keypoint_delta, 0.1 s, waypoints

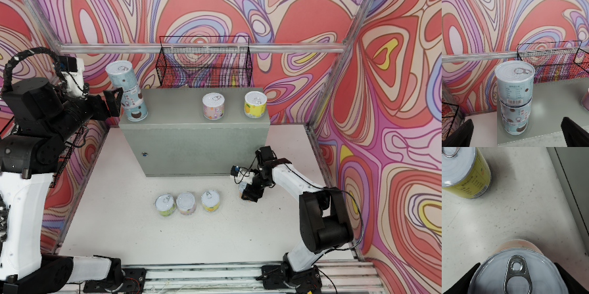R 102 812 428, -42 90 13, 36 3 93, 74. L -317 350 478, 15 16 97, 99 0 -15, 93. Camera 880, -1 78 63, 100 1 0

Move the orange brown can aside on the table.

R513506493496494516479491488 L500501500500498500500498499
